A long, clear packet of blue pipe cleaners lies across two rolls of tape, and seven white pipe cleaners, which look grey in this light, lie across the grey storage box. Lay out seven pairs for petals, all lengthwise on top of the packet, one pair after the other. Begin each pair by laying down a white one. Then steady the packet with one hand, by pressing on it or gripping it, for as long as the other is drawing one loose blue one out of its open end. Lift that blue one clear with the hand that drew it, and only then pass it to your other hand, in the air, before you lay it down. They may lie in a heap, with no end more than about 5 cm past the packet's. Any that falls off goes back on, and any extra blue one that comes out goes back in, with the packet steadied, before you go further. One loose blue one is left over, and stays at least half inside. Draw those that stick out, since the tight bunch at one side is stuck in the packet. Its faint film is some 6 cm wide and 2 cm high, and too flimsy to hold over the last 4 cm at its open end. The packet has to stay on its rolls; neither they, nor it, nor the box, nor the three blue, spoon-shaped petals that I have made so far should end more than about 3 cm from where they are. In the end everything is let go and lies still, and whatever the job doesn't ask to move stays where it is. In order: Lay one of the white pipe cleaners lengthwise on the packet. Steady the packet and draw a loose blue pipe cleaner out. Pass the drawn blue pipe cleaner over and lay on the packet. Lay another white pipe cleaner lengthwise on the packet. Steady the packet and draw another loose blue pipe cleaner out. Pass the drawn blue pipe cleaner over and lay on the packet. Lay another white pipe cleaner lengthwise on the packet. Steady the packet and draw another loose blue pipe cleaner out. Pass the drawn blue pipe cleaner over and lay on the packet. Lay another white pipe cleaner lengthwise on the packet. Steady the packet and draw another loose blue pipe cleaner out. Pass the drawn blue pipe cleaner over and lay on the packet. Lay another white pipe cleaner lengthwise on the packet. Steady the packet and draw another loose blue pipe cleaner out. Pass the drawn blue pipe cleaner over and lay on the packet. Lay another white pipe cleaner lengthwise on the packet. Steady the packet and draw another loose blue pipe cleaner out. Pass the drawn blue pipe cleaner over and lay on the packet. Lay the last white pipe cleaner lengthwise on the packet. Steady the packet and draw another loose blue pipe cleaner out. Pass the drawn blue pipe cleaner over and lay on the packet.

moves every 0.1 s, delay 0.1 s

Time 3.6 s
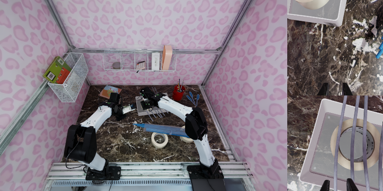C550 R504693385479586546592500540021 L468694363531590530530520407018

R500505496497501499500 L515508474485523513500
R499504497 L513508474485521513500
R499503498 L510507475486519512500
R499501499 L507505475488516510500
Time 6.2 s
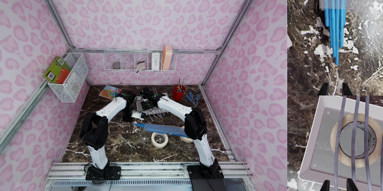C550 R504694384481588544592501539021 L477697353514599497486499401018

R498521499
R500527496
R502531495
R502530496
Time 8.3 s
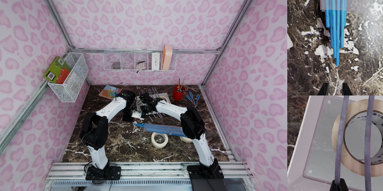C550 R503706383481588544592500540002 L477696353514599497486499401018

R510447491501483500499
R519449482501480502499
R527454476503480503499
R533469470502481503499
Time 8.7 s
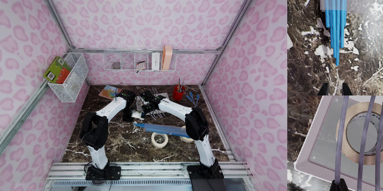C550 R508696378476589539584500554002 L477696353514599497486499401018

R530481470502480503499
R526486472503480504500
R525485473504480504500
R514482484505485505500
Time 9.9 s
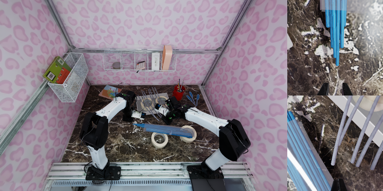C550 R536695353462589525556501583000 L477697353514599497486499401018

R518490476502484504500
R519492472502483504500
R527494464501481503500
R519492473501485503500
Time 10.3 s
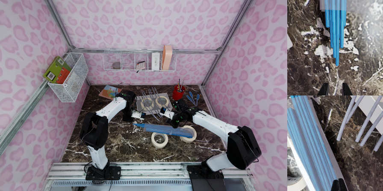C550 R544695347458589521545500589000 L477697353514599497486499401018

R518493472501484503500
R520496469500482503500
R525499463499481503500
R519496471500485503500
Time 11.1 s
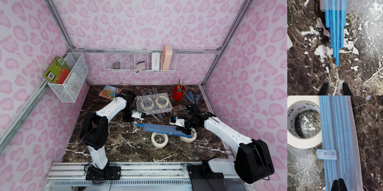C550 R556697336455588512523499597000 L477697353514599497486499401018

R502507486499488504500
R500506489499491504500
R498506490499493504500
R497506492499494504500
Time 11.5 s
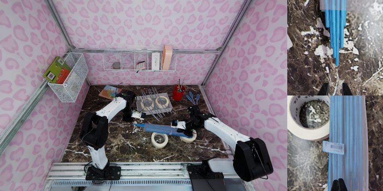C550 R558700334454589507514499599000 L477697353514599497486499401018

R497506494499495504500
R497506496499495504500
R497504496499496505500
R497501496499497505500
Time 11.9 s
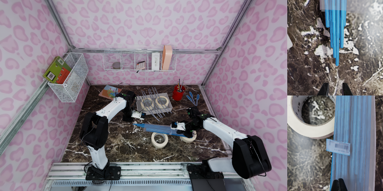C550 R558704333454589504509500600000 L477697353514599497486499401018

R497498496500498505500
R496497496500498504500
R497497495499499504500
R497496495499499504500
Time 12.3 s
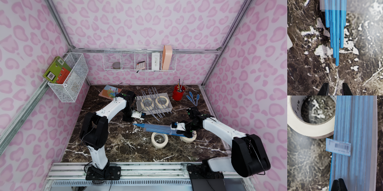C550 R558704333453588504508499600000 L477697353514599497486499401018

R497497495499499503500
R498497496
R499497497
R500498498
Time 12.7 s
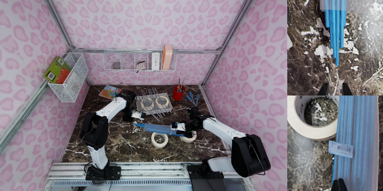C550 R557703332451587503507500600000 L477697353514599497486499401018

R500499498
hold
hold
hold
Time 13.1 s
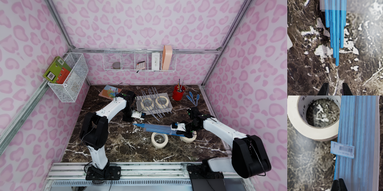C550 R557703332451587503507500600000 L477697353514599497486499401018

hold
R497480504500505500500
R494459508500510500500
R484459521501514500500
R476470531501516500500
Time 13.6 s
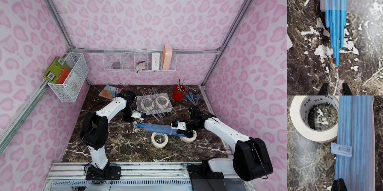C550 R555694334449586508513499599000 L477697353514599497486499401018

R474490532498518498500
R474500537498520497500
R472499545501521498500
R470497549503521499500
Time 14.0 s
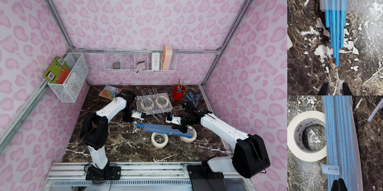C550 R546693339452587508525505597000 L477697353514599497486499401018

R469496552504521499500
R469496552505522499500
R469496551505521499500
R469496551505521499519
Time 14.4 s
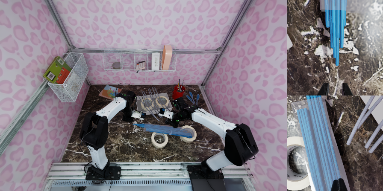C550 R538694349455588514539505592000 L477697353514599497486499401018

R468496552505521500519
R468496551505521500513
R468497549505521500500
R468497549505521500500
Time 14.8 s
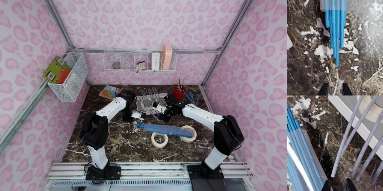C550 R528694360459589521553505584019 L477697353514599497486499401018

R468497549505521500500
R468497549505521500500
R468498547505521499500
R471499542504520499500
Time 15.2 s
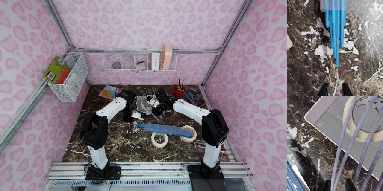C550 R516694374463588530568504573019 L477697353514599497486499401018

R480500532503516498500
R486501527503515498500
R488501525503513498500
R487501525504512499500
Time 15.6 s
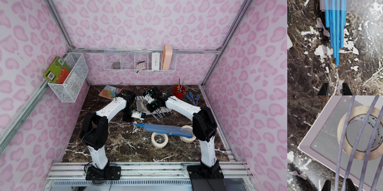C550 R510694380467588533575504566019 L477697353514599497486499401018

R487502523503510499500
R489502519503509498500
R490501518504508498500
R491502516504508498500
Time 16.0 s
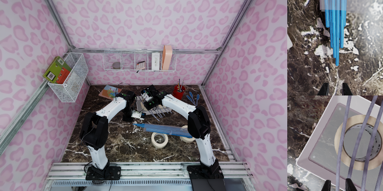C550 R506694384470588536580504560019 L477697353514599497486499401018

R491502516504507499500
R491502517504507499500
R492502517504507499500
R494501514504506499500
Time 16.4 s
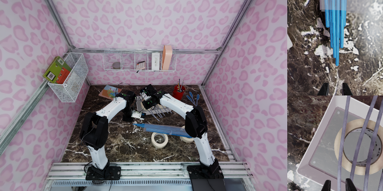C550 R504695386471589536582504557019 L477697353514599497486499401018

R495501511504504499500
R496502510504504498500
R496501510504503499500
R495501511504503499500
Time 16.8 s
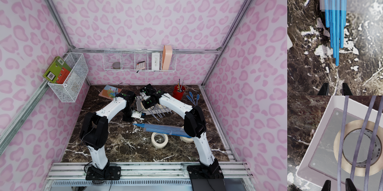C550 R504695387472589536583503555019 L477697353514599497486499401018

R496501510504503499500
R496501509504502499500
R498500506503502499500
R498498505503501500500
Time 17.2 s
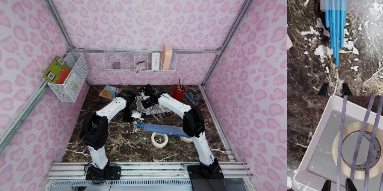C550 R503696388474589538584501554019 L477697353514599497486499401018

R498497505
R499498503
R499499501
hold
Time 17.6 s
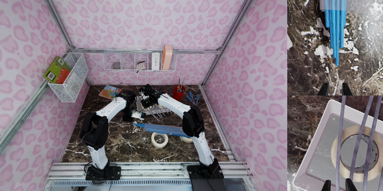C550 R503695389474588541585500553019 L477697353514599497486499401018

hold
hold
R501512498
R501524497
R502531496
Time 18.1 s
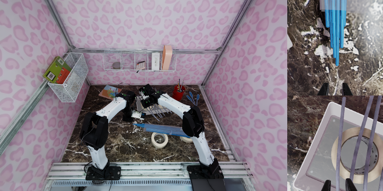C550 R503697390474587541585500553019 L477697353514599497486499401018

R502530496
R500520499
R499517500
R500514498
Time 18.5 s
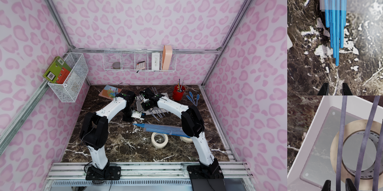C550 R503703389474587541585500553019 L477697353514599497486499401018

R501512497
R502511496
R502510496
R503511495
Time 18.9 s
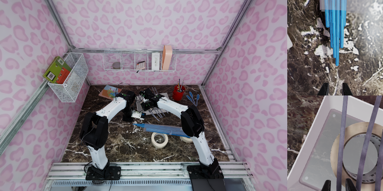C550 R502704390473586542585500553019 L477697353514599497486499401018

R503511495
R503509495498500499482
R502506497498500499482
R501502498499500500495
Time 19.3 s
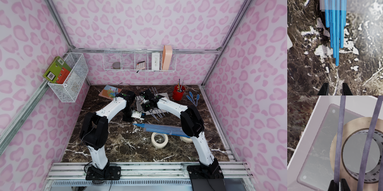C550 R503706389474587541585500553004 L477697353514599497486499401018

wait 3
R500491499
R500481498
R500469499
R500458500
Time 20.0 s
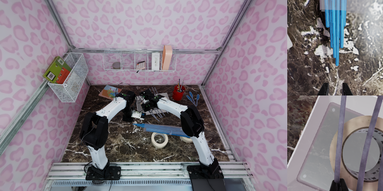C550 R504705388475588540585500553002 L477697353514599497486499401018

R498462501
R499473500
R501483498
R500484499
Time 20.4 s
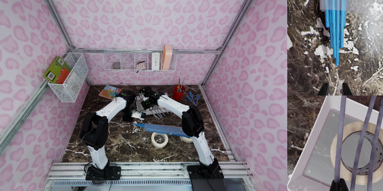C550 R504699389475589539585500553002 L477697353514599497486499401018

R498483501502499502499
R497482502503499503499
R497482503503499503499
R497482503503499503499
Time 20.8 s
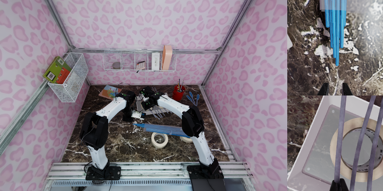C550 R504700388476589538585500553002 L477697353514599497486499401018

R498483503503500502499
R499487502
R500493501
hold
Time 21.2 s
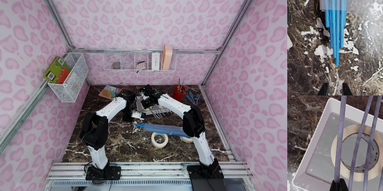C550 R503695389474587541585500553002 L477697353514599497486499401018

R500503499
R500503499
R500503500
R500503500
R500502500
R499502500
R500502500
R500502500
R500503500
R500503500
R507503490500493500499
R515503480500486500499
